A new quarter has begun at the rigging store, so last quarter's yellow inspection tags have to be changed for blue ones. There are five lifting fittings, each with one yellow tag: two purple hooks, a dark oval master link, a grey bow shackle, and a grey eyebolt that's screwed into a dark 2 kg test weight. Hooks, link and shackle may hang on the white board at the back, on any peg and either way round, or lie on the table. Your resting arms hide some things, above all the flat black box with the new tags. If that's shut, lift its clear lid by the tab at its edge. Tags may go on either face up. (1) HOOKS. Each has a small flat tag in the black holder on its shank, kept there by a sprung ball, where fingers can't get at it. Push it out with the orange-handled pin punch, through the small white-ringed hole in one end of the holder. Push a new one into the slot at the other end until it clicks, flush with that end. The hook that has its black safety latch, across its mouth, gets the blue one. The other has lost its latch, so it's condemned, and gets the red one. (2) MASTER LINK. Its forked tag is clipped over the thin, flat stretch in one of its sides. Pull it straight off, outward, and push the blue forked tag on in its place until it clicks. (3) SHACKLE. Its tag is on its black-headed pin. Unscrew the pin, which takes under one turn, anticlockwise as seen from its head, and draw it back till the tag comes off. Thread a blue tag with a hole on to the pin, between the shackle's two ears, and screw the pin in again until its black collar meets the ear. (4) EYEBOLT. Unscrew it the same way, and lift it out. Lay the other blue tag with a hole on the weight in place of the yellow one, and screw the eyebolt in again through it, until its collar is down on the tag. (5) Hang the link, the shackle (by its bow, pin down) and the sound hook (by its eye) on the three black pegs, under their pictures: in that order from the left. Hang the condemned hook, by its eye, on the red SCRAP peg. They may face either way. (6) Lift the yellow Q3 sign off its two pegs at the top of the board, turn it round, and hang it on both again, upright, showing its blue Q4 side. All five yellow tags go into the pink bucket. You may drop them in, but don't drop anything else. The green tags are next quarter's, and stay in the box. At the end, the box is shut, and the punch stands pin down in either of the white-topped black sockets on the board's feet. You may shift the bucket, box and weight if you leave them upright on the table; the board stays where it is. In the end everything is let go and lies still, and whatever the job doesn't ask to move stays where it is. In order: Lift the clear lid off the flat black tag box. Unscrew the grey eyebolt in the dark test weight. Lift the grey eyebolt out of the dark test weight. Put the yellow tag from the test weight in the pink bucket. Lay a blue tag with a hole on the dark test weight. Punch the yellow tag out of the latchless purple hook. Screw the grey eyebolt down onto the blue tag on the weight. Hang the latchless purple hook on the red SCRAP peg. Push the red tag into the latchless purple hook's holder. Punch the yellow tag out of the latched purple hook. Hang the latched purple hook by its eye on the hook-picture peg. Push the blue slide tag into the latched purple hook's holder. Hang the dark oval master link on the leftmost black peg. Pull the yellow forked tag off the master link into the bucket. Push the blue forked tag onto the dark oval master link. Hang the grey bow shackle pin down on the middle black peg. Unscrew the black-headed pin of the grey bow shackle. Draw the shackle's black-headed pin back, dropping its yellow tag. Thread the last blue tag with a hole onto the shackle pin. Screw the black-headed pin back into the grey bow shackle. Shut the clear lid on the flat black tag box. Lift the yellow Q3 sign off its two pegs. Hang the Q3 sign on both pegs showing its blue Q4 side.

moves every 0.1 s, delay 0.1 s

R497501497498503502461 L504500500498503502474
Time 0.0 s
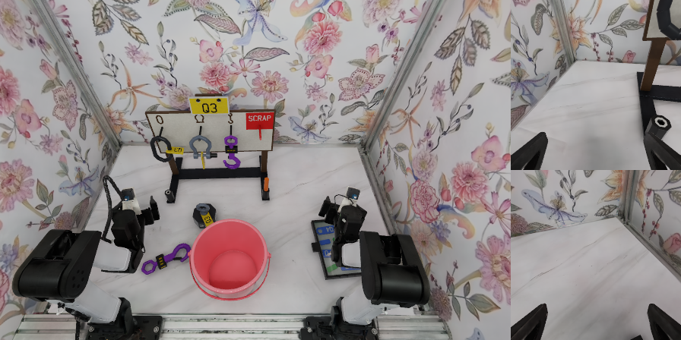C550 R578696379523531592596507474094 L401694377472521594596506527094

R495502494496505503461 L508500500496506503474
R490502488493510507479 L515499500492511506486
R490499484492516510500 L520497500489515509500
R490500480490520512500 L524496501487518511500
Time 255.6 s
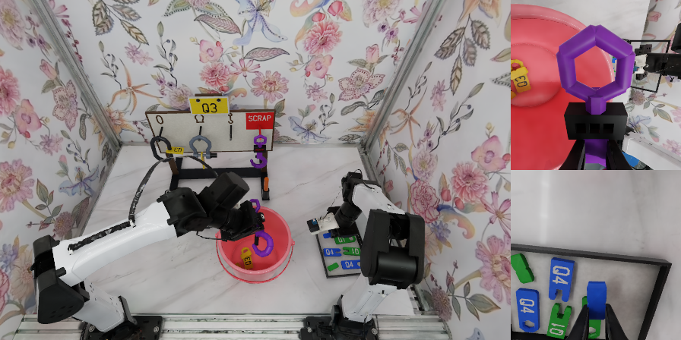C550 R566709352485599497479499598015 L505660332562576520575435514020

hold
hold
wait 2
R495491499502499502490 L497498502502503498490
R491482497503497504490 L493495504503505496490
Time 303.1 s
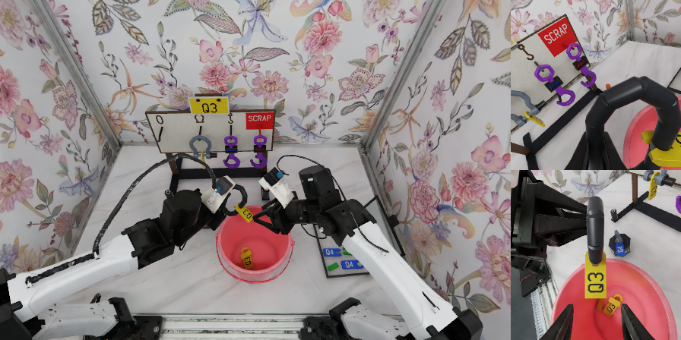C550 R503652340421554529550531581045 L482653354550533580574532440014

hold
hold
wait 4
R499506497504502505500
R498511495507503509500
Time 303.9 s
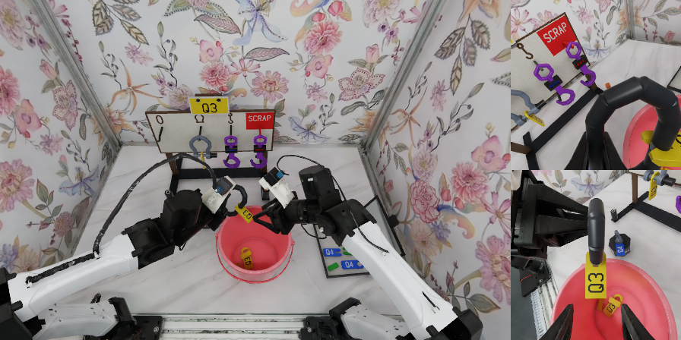C550 R503652340421554529550531581045 L482653354550534580574532440014

R499509496507503509500
R498494503508503508500
R489488512508503506500
R481497514506502504500
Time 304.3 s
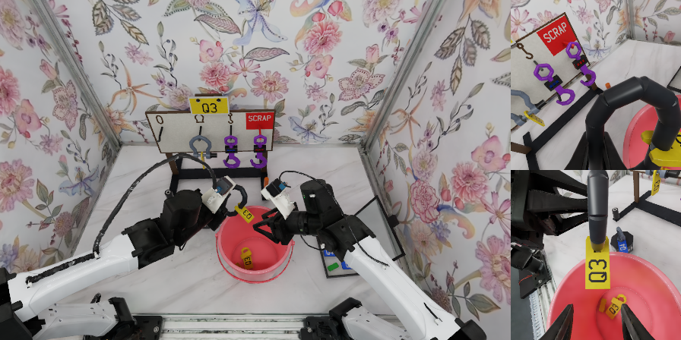C550 R502656337418548531549531581045 L482653354550534580574532440014

R480504513504502502500
R483507515502503501500
R489503514503504502500
R491500512504504502500
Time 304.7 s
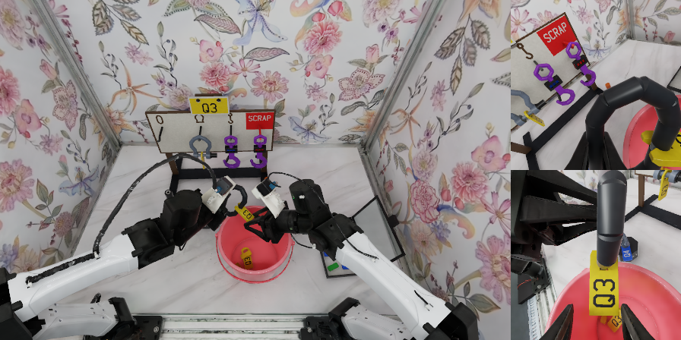C550 R496659339418548530548532582045 L482653354550534580574532440014

R495498510504503502500
R498498508503503501500
R500498507503503501500
R501498507503503501500
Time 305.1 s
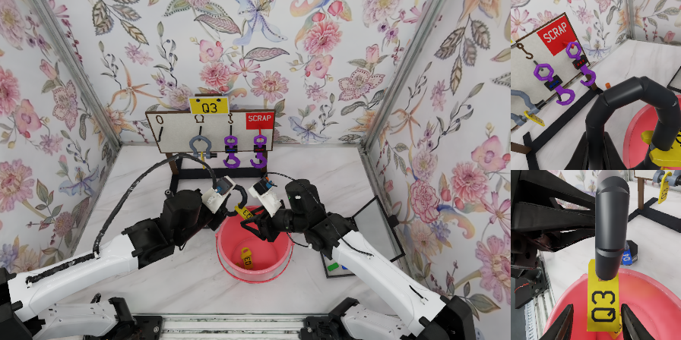C550 R495659340417547531549531582045 L482653354550534580574532440014

R501498506503503501460
R501499505502502501460
R500499504502502501474
R500498502501501501475
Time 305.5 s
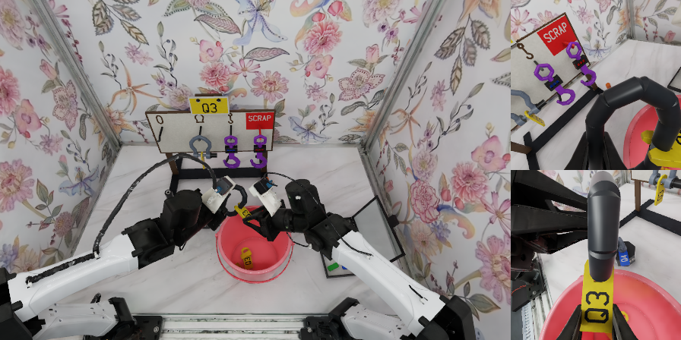C550 R495659341418546533550530581026 L482653354550534580574532440014

R500498502501501501475
R502497503498499496490
R503496504495498492490
R504499501494498491490 L499498501501499499490
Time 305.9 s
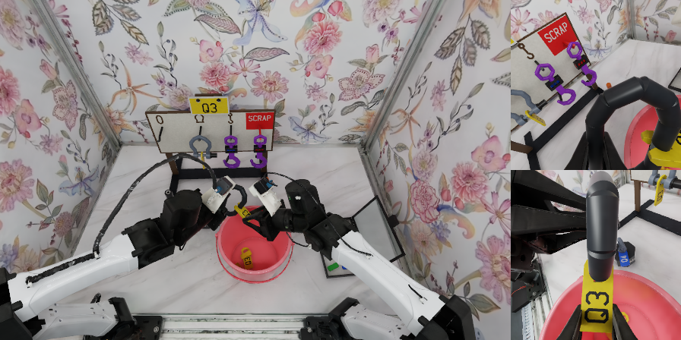C550 R495659342419549532550531581026 L482653355549533581574533441014

R506502497495498493490 L497497503
R509506493496498495490 L496497503501498499490
R510509492496498495490 L495496504502497499490
R511511490495499495490 L494494504502497499490
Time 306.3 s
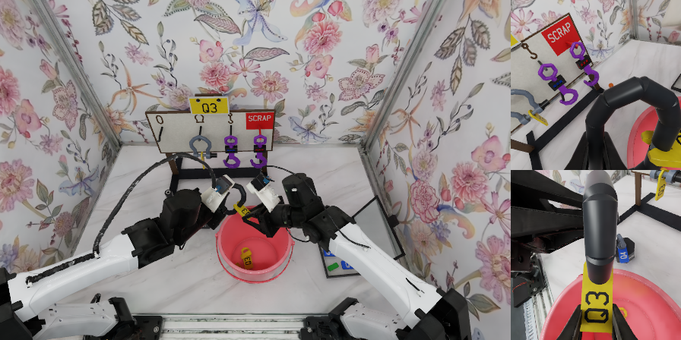C550 R495659342420551530550531581026 L482652355549533581574533442014

R512513488494499494490 L493493505503496499490
R512513489493500494490 L492493505503496499490
R512516487493499494490 L490492507503494499490
R513518486492500493490 L488491508503493499490
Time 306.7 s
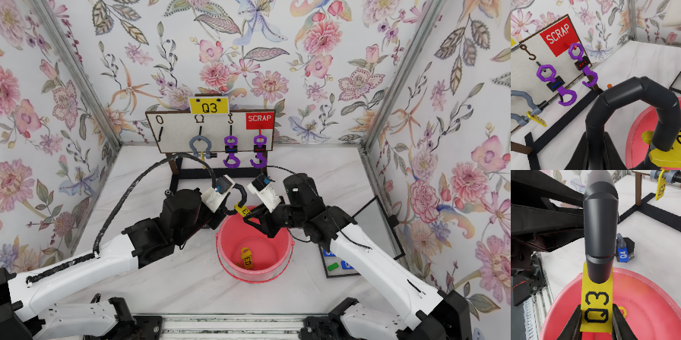C550 R495659342420552530550530581026 L482652355550533580574532441014

R513518486492499493490 L488491508503493499490
R514520485491500493490 L486490509504492499490
R514521485491499493490 L485488510504491498490
R513521485491499493490 L485488510504491498490
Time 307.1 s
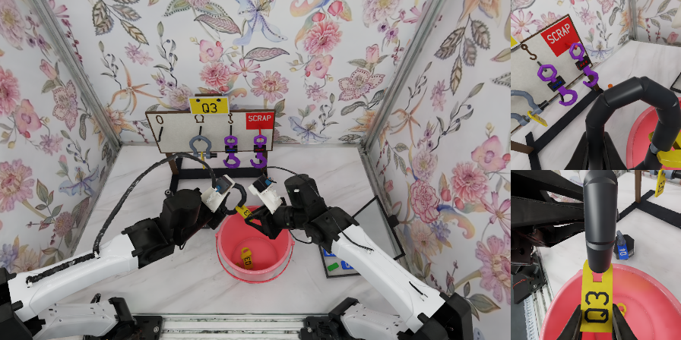C550 R497660341421553530551531581026 L481652356548532581575533443014

R511519486491499494490 L487489509504493498490
R507512490494499496490 L490491506503495498490
R505507492496499497490 L491494504502496499490
R505505493497499498490 L491496504501496500490
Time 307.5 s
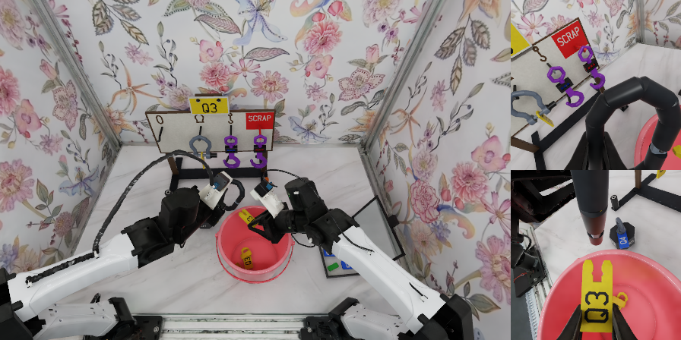C550 R498663339423557527552533579026 L480650357546529584577533446014

R505505494497499498490 L491497503501496500490
R504503495498499498490 L492497503501497500490
R502501496 L495497501
R501500497 L497498500
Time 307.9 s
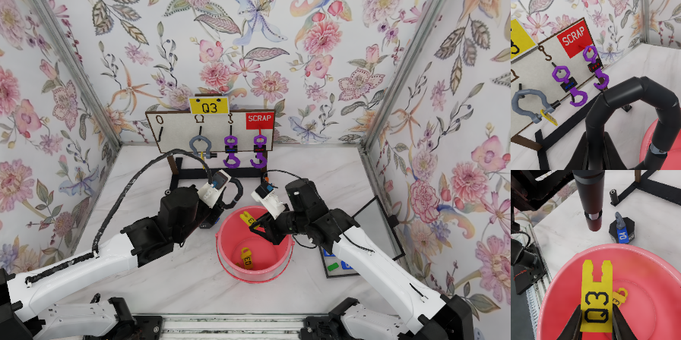C550 R500665338424560525553534578026 L478649358544528585579533449014

R500498499
R499497500
R499498500
R499497500 L500502499
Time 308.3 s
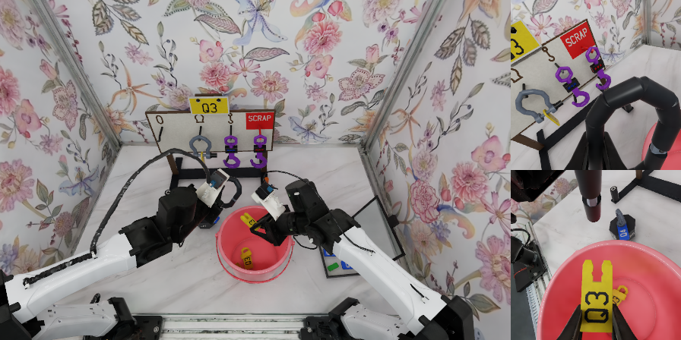C550 R500665337424560525552534578026 L478649358543528586579533449014

R499498500 L500502499
R499498501
R499498501 L500502499
R499498501 L500502499
R499498501 L500502499
R499498501 L500502500
R499498501 L500502500
R499498501 L500503500
R499498501 L500502500
R499498501 L500502500
R499498501 L500502500
R499498501 L501502500
R500498501
R500498501
R499498501500500501521
R500498501500500501521
R500499501500500501519
hold
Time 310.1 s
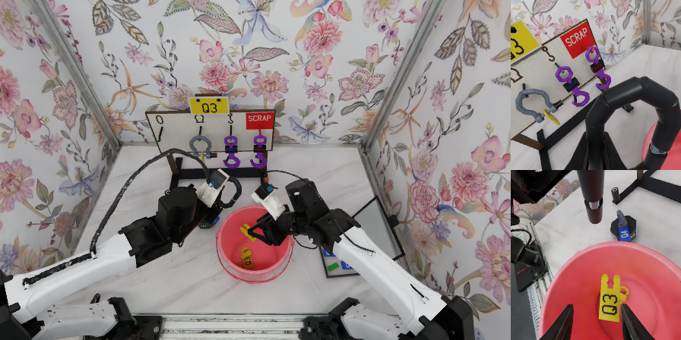C550 R500664337424560525552534579045 L478649358543528586579533449014

hold
hold
hold
hold
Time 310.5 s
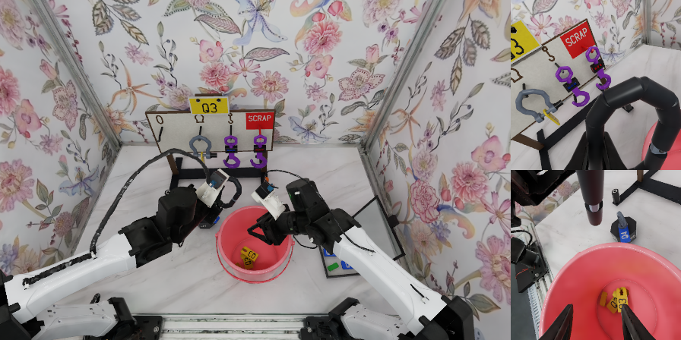C550 R500664337423559525552534579046 L478649358543528586579533449014

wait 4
R501499499499503499496
R501497498498507499500
R505493498496514498500
R508489499494520497500
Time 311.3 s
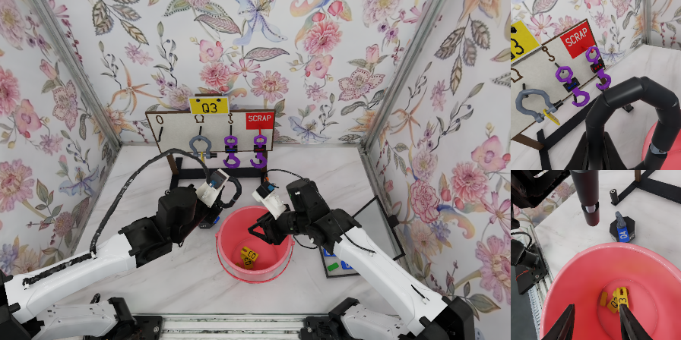C550 R500663337424559527555535576042 L478649358543528586579533449014

R512489502493525496500
R515490505491528495500
R519496507490530494500
R522499508489530494500
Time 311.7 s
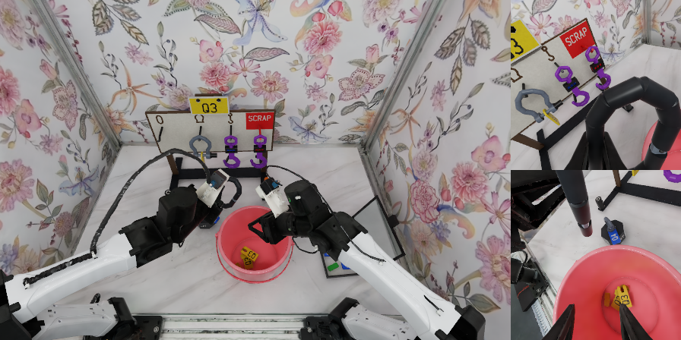C550 R502658338432562539570538560042 L478649358543528586579534449014

R524502508490531494500
R525503508490531493500
R526504509490530493500
R528505511490530493500
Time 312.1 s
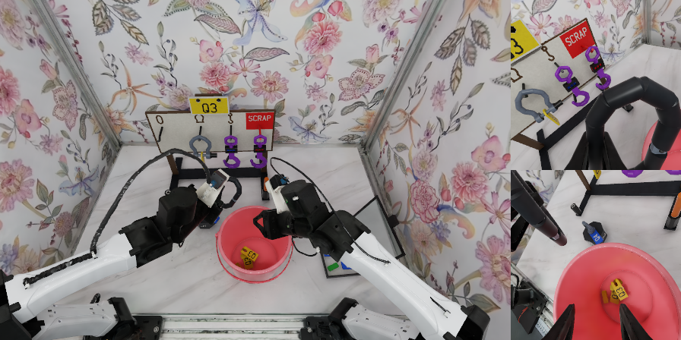C550 R506657340445568549584541537042 L478649358543528586579534449014

R529510512490531493500
R531513511490531493500
R531514510490531493500
R532514510491530493500
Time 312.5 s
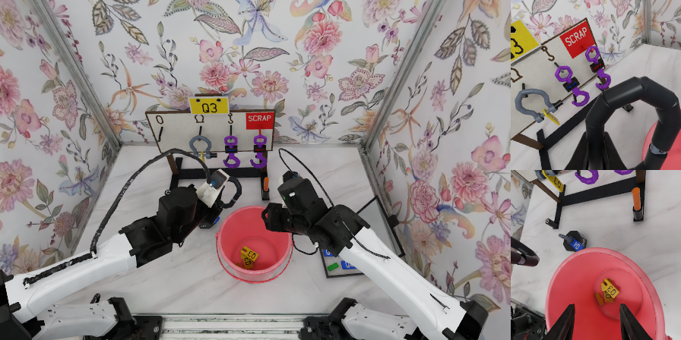C550 R513658343462574555591541509042 L478649358543528586579534449014

R533515511491530492500
R534516510491530492500
R536517510491530492500
R537518509491530492500
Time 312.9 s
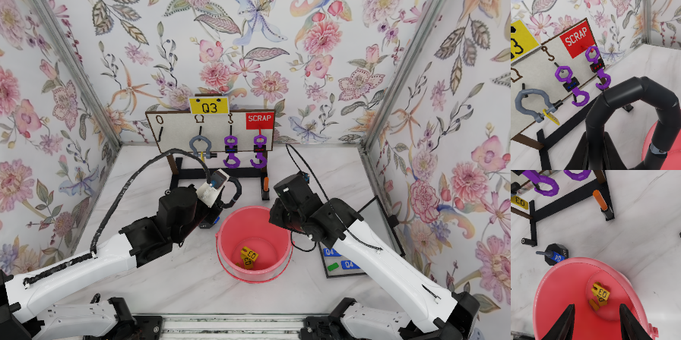C550 R520662347479580556591537481042 L478649358543528586579534449014

R537520507491530492500
R537522506491529492500
R538523504492529492500
R539524503492529492500
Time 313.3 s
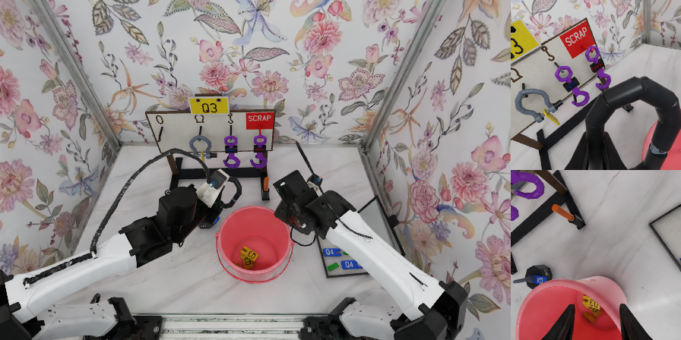C550 R528668350495585552583532455042 L478649358543528586579534449014

R540527501491529491500
R541532499490529490500
R541536496489528490500
R542538493489528490500
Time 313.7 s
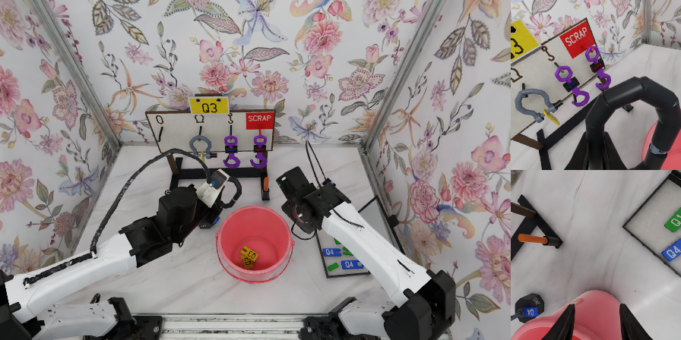C550 R537674352510589545568527432042 L478649358543528586579534449014

R543540490488528490500
R543540488488527489500
R542542485488527489500
R541542483488526489500
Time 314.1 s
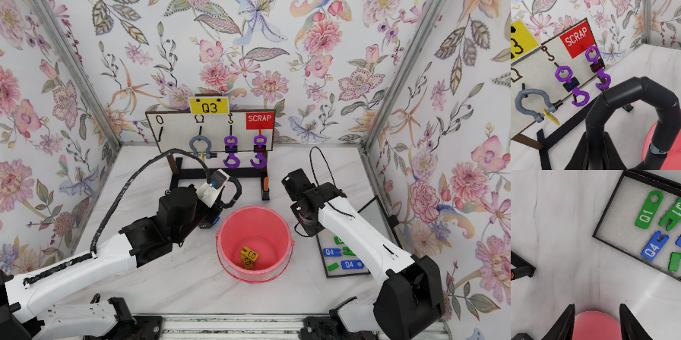C550 R547685351523592532548518414042 L478649358543528586579534449014

R532530485491519491500
R531529485492519491500
R531531484493519491500
R530530483492517491500
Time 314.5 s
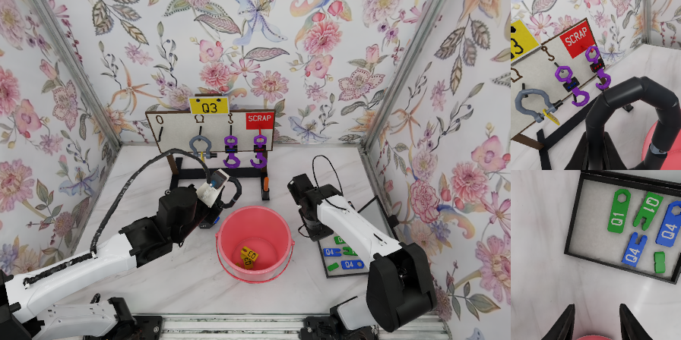C550 R554694349529593520529512405042 L478649358543528586579534449014

R529530481491515491500
R526525482493513491500
R525524482492512491500
R523522481492511491500
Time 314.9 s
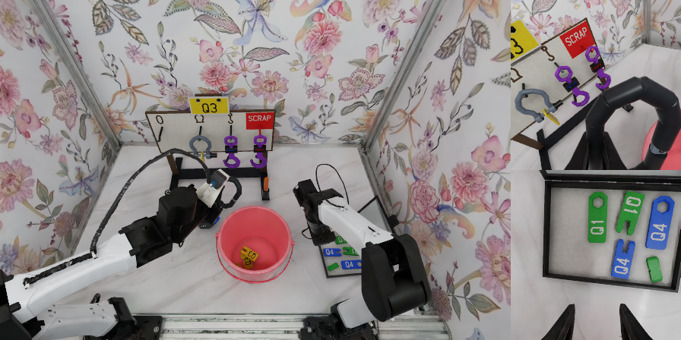C550 R559702347533594512515507401042 L478649358543528586579534449014

R521518483493509491500
R519515483493507491500
R518513483493506491500
R518512483492505492500
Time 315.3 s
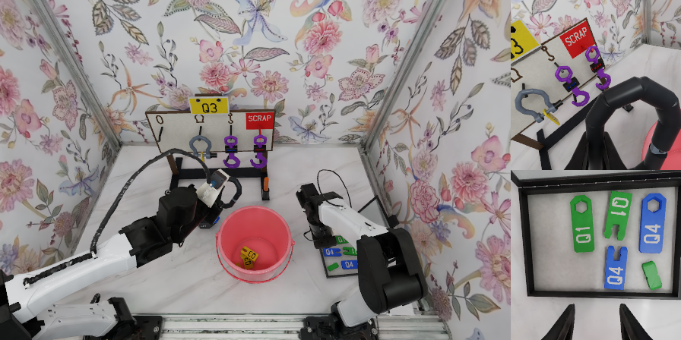C550 R562706346534594508507506400042 L478649358543528586579534449014

R518512481492505492500
R518511481492504492500
R517512480491504492500
R515509482492503492500
